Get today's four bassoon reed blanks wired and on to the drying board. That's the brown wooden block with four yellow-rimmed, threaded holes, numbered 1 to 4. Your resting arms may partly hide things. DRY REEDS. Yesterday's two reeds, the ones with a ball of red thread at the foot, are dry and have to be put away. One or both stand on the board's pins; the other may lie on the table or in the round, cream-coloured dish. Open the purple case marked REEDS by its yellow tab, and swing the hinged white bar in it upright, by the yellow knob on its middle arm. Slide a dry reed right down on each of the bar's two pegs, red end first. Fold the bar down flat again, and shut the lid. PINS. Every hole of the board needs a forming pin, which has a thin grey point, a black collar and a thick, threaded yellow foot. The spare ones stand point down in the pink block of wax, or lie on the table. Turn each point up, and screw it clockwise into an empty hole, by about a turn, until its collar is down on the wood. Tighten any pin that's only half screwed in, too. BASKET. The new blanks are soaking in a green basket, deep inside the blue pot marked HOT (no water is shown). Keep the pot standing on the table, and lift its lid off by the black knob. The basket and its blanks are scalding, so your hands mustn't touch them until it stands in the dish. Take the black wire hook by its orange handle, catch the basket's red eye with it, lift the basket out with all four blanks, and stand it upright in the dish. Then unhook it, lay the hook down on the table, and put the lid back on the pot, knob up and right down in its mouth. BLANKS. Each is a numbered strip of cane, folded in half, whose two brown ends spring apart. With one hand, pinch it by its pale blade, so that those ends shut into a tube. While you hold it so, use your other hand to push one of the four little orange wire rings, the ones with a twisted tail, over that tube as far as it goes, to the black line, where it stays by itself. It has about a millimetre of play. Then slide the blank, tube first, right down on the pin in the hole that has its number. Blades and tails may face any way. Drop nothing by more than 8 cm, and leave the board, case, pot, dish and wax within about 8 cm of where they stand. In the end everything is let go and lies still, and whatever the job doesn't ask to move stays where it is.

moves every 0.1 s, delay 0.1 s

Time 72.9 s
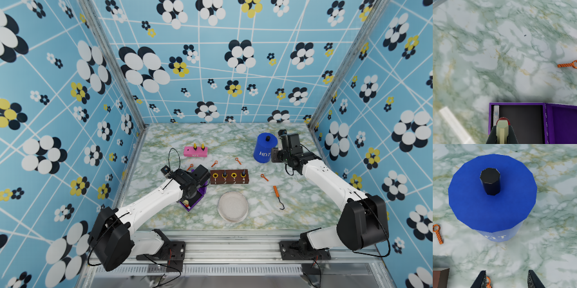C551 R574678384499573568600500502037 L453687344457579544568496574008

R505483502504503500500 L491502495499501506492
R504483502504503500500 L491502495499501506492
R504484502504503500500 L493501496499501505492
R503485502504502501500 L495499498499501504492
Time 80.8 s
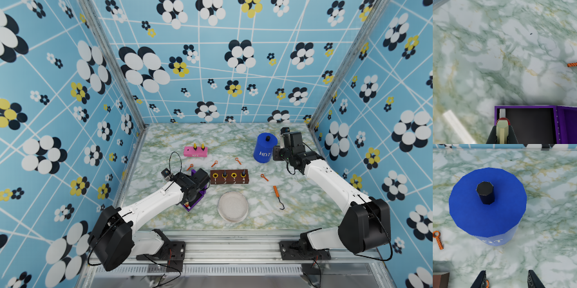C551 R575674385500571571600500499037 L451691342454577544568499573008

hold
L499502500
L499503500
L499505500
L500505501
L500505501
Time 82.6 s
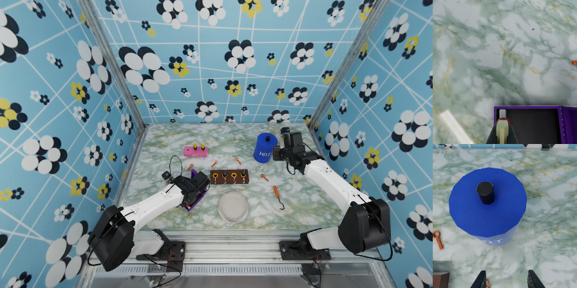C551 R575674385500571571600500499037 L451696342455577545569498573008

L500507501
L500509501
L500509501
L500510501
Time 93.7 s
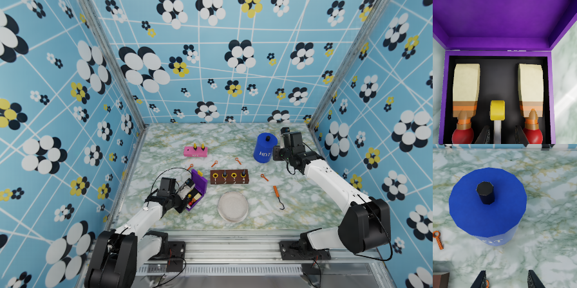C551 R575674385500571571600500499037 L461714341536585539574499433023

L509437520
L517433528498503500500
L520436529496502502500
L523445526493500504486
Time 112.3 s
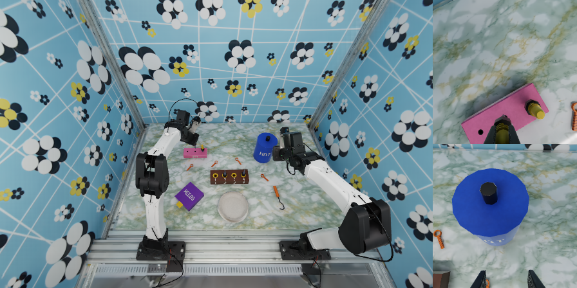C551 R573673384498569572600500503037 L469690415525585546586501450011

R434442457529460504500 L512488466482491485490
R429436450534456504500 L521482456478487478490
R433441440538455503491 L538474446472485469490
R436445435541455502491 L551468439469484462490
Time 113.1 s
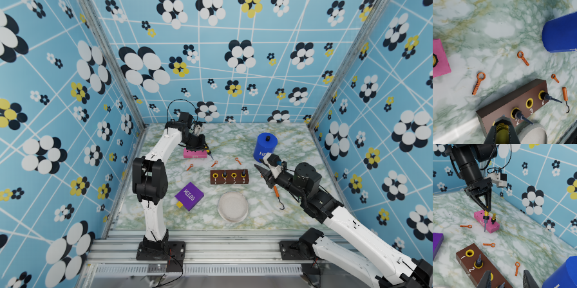C551 R539648348433517572567473569028 L490680391562577515578441481011

R495512478545497485500 L565455435454499463490
R503519495539506485500 L559452434453502466490
R504519510527509488500 L549454440457504471490
R501513514517509492500 L540459444460506476490
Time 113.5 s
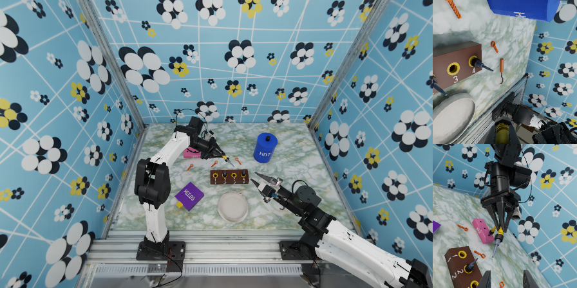C551 R536656340427502568553438558028 L510671373585552488553416513011

R497503513510505496500 L526469458470505484490
R496500508506503499500 L517477469479504490490
R498496503504501501500 L507484481487502494490
R500495500503501502500 L503487487492501496490
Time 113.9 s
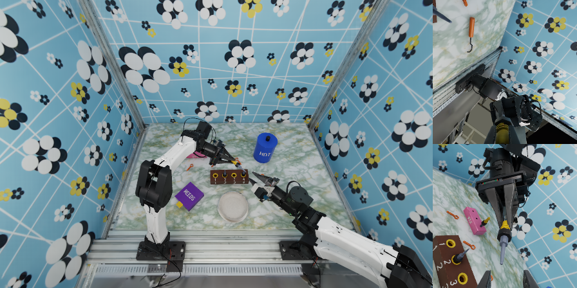C551 R534661344430502571550430551028 L519665362590534473542416534011

R501495499503500502500 L501489490495501497490
R501496499502500502500 L500491491496501498490
R500496499 L500492491497502498490
R500497499 L500492491497502498490
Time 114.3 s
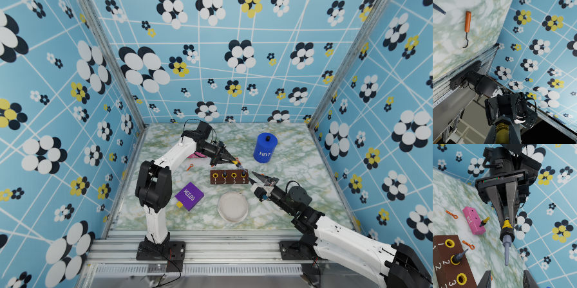C551 R534661344430502572550430551028 L520663362591532472541417537011

R500498499 L500493491497501499490
L500495493
L499497496
L499501499
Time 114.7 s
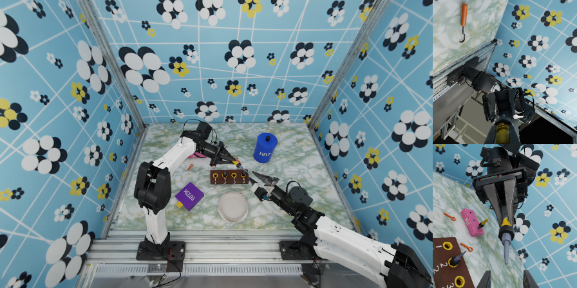C551 R534660344430500572551430550028 L520661360591530470540417538011

L500503501
L500503501
L500503501
L500503501
L500503501
L500503501
L500502501
L500502502
L500502502
L500502502
L500502502
L500502502
L500502501
L500502501
L500502501
R499498501500501501500 L500502501
R497496503
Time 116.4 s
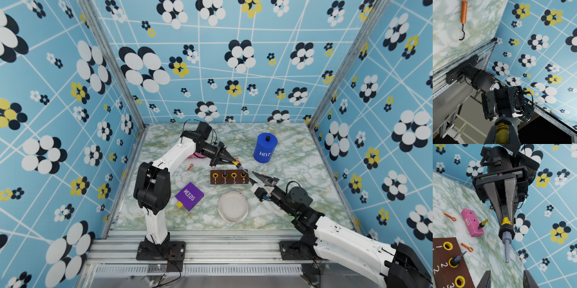C551 R534660344430500572551430550028 L520661359591530470540417539011

R493495507500501502500 L500502501
R490491510501501504500
R487489513501501504500
R486483514503500504500
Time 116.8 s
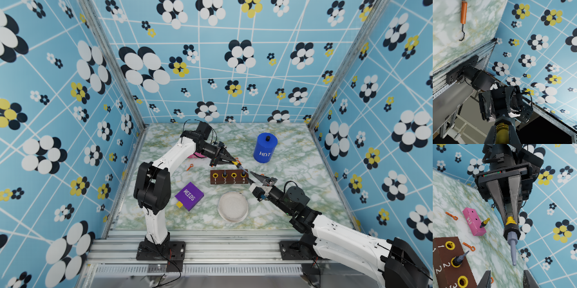C551 R532663345431503572550431551028 L520661359591530470540417539011

R486479515504500505500
R486477515505500505500
R487480514504500504500
R487483512504499504500
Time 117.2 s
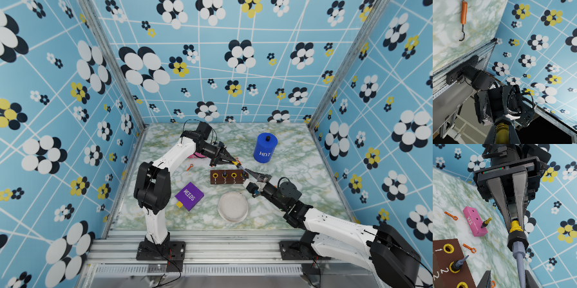C551 R528663350431504572550431552028 L520661359591530470540417539011

R490485509503499503500
R492487507503499503500
R495486504503499503500
R496486503503499503500
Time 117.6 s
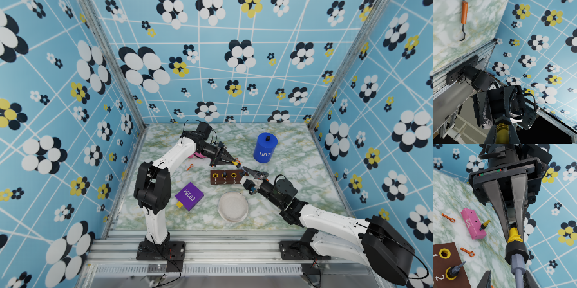C551 R526663352431504573551431551028 L520661359591530470540417539011

R496486502503499503500
R496487502502499503500
R496487502502499502500
R497489502
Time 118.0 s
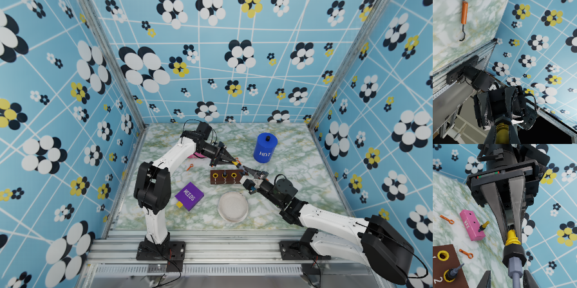C551 R526662352431502573552431551028 L520661359591530470540417539011

R498494501501499501472
R499500500500500500472
R500500500500500500489
R501500501500500500490
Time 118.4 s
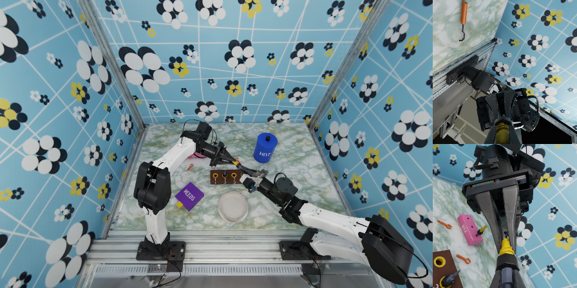C551 R525660352431500572552431550011 L520661359591530470540417539011

R500500500500500500490
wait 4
L500500500500500500519
L500500500500500500519
L500500500500500500516
hold
hold
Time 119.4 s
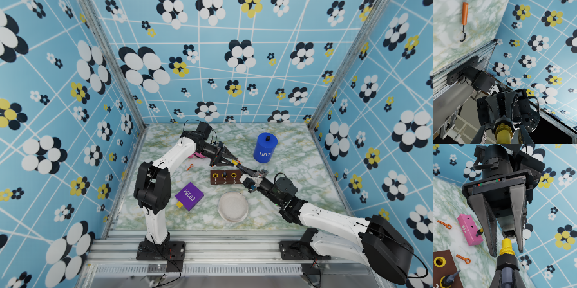C551 R525660352431500572552431550011 L520662359591530470540417539029

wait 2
L500499498
R500503500500500499490 L496499497499501500500
R500505500499500498490 L493498497
R497512505498500491490 L487496498499502500500
R494519510496500485490 L482493501
R489529521493500473490 L474492508506501501500
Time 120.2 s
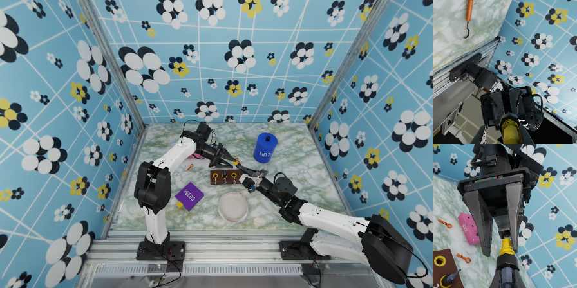C551 R524660353431502572550430551011 L518662358590531468542418539029

R486538528491500463490 L468492511512501501500
R486545533489498455490 L462496516524501505500
R489551533488496449490 L457503520534500509500
R497554528486492447490 L450508525545500515500
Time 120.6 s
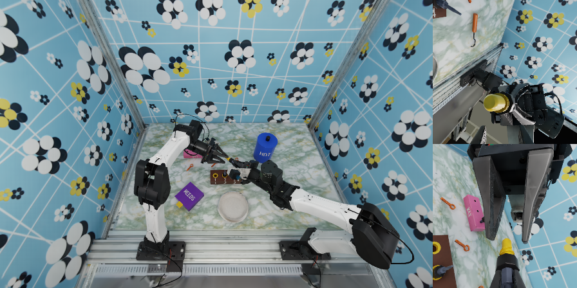C551 R517664364434526571528421555011 L509662364589537474543415528029

R503555521485490446490 L444506528553500518500
R511554512483487447490 L438500530557500522500
R515554504481484447490 L434496533558500525500
R522553495479480449490 L429495536557499530500
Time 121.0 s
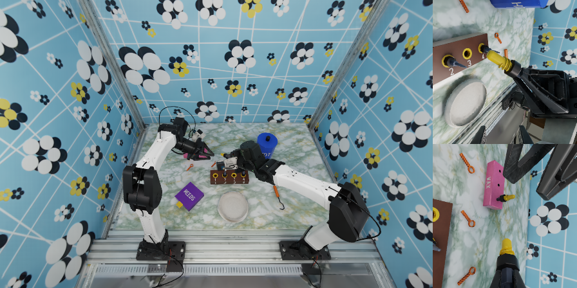C551 R512671375447559562488423563011 L492666371581558497558419492029

R528551488477478450490 L425494538554498533500
R534547478473475453490 L420489536551497537500
R536543472471473454490 L417483535549496539500
R538538464469471458490 L421479528543495538500
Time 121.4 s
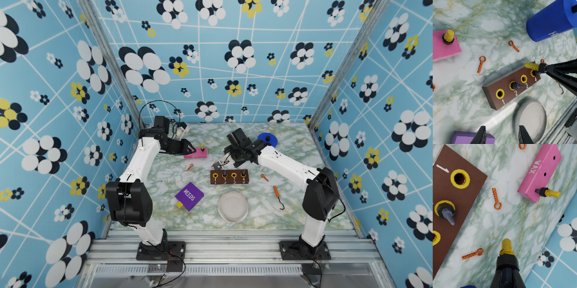C551 R513680380467584543448446566011 L469666380561573531578451462029

R539534459467470461490 L426476523538495536500
R537531459469473467490 L445478516528496527500
R532528463472477473490 L460480510520497519500
R526527468477483481490 L477483507513498512500
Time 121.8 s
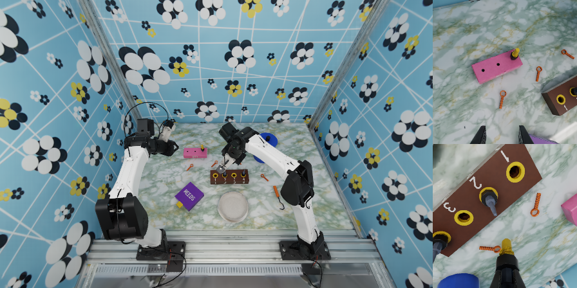C551 R516686378487597520421477558011 L449664385537574556589488456029

R521526474482488486490 L486485505510499507500
R518523478486493490490 L492486505508499505500
R515519482489496493490 L494486504508499503500
R514518482489497493490 L494485504507499503500
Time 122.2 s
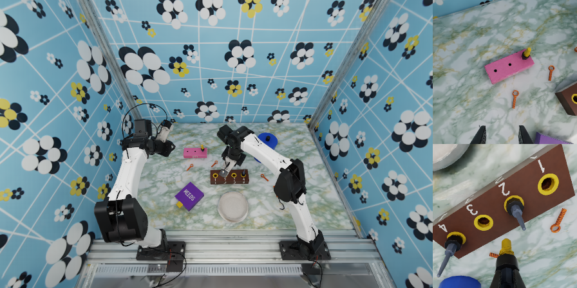C551 R518691375494599511414489551011 L446664385533574558590495456029

R515517482489498493490 L495485503507499502500
R514514483490498494490 L495486503506499502500
R513514483490498494490 L496489503505499501500
R513514483490498494490 L498495502
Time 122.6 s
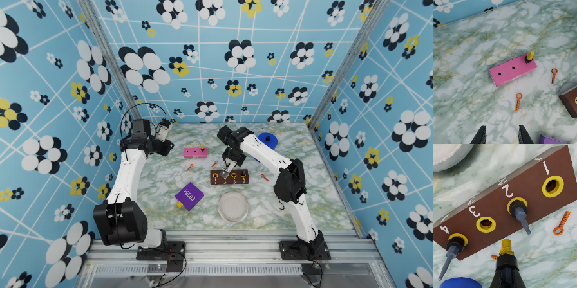C551 R518692375495599510414491550011 L445661386531572562590499456029

R513513484491498495490 L499498502
R513513484491498495490
R512510485492499495490
R508504489494499497490
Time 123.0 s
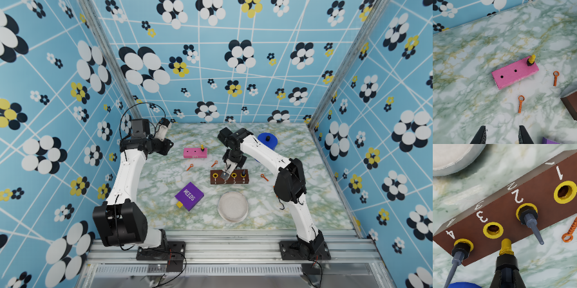C551 R520694373497600506413494550011 L445660386531571564590500457029

R505502492496499497490
R504502494497500498490
R502502497
hold
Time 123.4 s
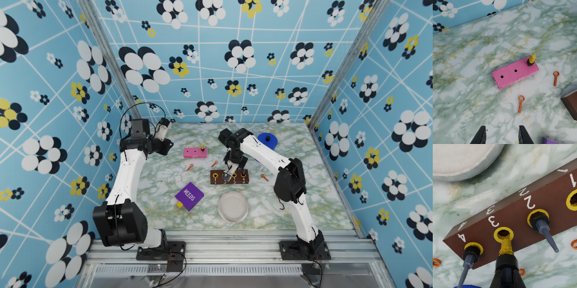C551 R522695371499600502413498549011 L445660386531571564590500457029

hold
hold
hold
hold
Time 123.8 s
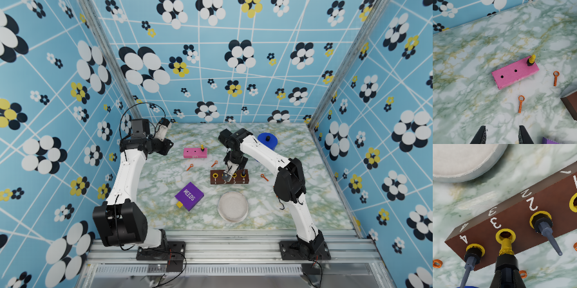C551 R522695370500600501413499549011 L445660386531571564590500457029

hold
R500501501
R501502502
R501504502
R501505502
R500506502
R499505503
R498504504
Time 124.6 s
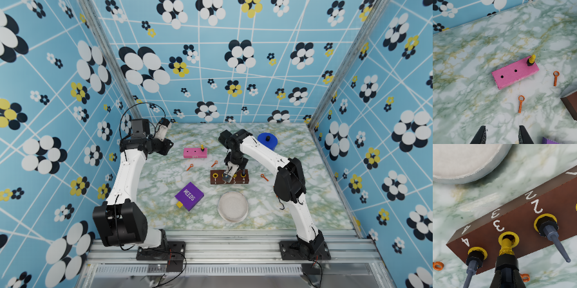C551 R523697370501600500413501549011 L445660386531571564590500457029

R498502504
R498502504
R498503504
R498502504
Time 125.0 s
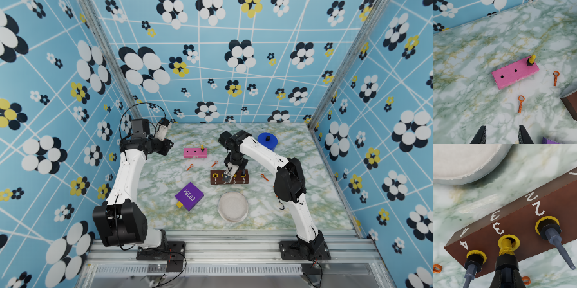C551 R522698370501600500413501549011 L445660386531571564590500457029

R498502503
R499503503
R499503503
R499503503
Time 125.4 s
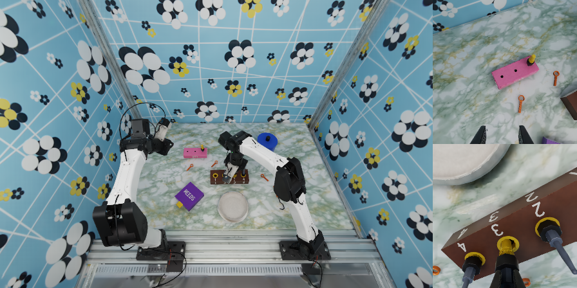C551 R522699370501600500413501549011 L445660386531571564590500457029

R499503503
R499503502
R499504502
R499504502
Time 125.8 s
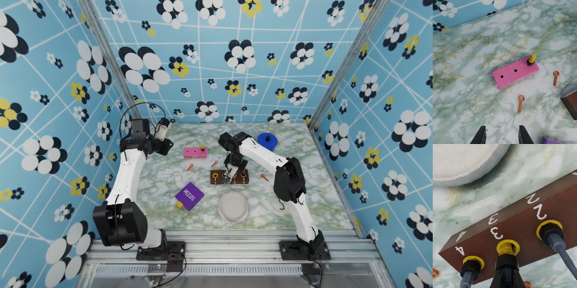C551 R522701370501600500413501549011 L445660386531571564590500457029

R499504502
R499505502
R500505501
R500506501
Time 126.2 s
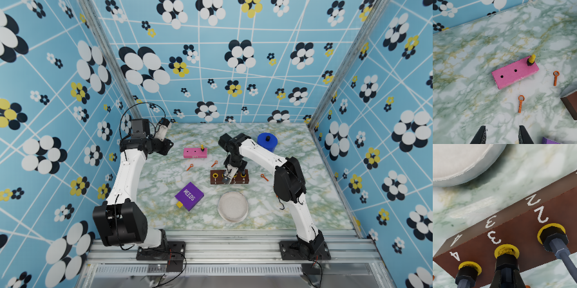C551 R522703371501600501413500549011 L445660386531571564590500457029

R500500500500500500490
hold
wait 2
R500500500500524500508
R500501500500547500500
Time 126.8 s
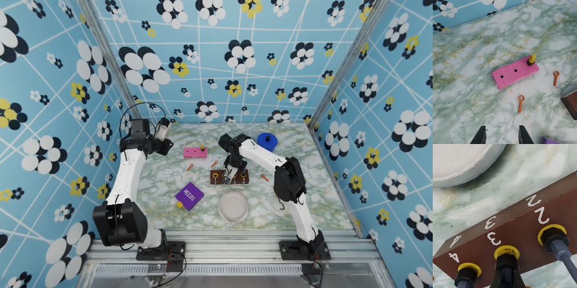C551 R522704371500600501414500551011 L445660386531571564590500457029

R500503500500566501500
R500504500500576501500
R500506500499581501500
R500506500499584501500
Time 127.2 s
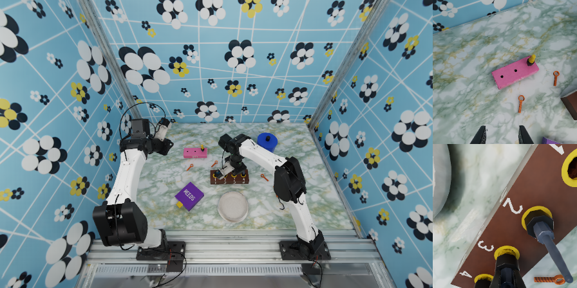C551 R522704371500600501456499590011 L445660386531571564590500457029

R501507499499585501500
R501508499499586501500
R501508499499586500500
R500507499499587501500
